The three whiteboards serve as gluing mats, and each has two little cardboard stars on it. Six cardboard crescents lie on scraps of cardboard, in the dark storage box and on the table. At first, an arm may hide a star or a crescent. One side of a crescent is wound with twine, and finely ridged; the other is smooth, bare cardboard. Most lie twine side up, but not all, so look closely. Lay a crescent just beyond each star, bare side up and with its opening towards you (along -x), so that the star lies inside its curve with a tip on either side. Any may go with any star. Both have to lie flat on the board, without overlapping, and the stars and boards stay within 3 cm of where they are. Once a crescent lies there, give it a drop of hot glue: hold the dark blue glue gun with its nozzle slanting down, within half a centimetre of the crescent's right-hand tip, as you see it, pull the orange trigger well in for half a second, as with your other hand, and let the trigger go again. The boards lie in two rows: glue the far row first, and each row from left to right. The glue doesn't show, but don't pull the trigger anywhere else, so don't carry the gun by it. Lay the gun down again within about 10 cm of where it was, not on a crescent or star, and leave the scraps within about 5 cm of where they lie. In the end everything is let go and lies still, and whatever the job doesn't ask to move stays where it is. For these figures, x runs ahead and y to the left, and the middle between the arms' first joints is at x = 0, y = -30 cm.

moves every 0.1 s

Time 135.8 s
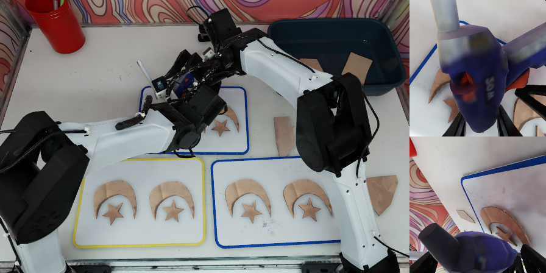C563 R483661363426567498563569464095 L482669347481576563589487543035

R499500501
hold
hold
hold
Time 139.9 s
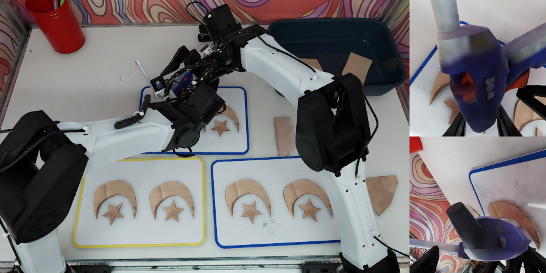C563 R481657363423563495561571464095 L481668347481576562589486544035

R526481504504503492500 L504484501503502498490
R532471504505502491500 L504482501504501498490
R532470505506502492500 L503482501504501498490
R537464503506502492500 L510476500504502498490
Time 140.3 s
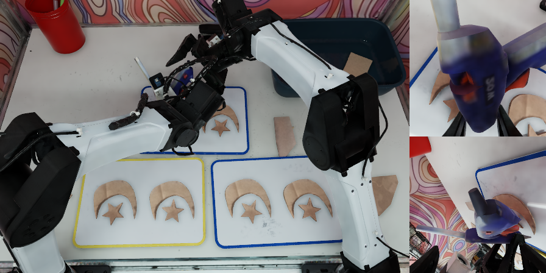C563 R487647364423564497561571465095 L482666348483575564589484543035

R542464497505502491500 L517469498504502499490
R549474494504502490500 L528471499504502499490
R554484494504502490500 L536476498505502498490
R552495494503502491500 L535486497504501500490
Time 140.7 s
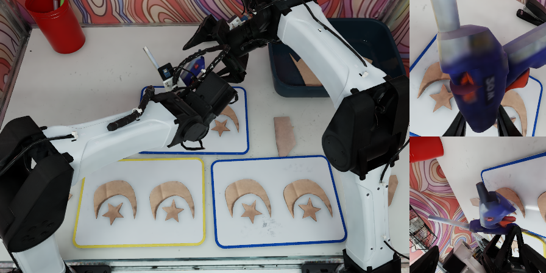C563 R499634364424565502560573467095 L491656348489573567589477539035

R553509493502502490500 L534500496503500502490
R552517492501501490500 L535510497502499504490
R543519493501501490500 L527511497501499504490
R540518494502500491500 L528509498502499504490
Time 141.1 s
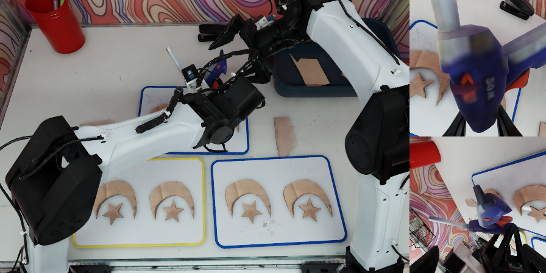C563 R512635363425566504561571466095 L503657347491573568590476537035

R535518494503500492500 L525507499503498503490
R534519493502500492500 L525507500504498503490
R528517494502500492500 L518508498503498504490
R522519497503500492500 L512512497502499504490
